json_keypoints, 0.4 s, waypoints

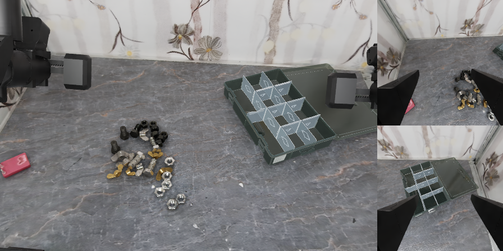R 355 -306 270, 74 0 -68, 1 -100 1, 86. L 353 304 290, 77 1 -63, -1 -100 -3, 86. Camera -120 2 701, 64 5 -76, 8 -100 0
{"right": {"points": [266.5, -306.3, 350.9, 354.3, -253.2, 269.1, 355.2, -359.2, 269.9]}, "left": {"points": [260.0, 303.2, 366.2, 352.2, 251.1, 288.7, 353.3, 357.1, 291.5]}}

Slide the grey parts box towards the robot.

{"right": {"points": [275.3, -305.8, 347.2, 356.6, -253.6, 258.5, 363.8, -359.0, 266.2]}}
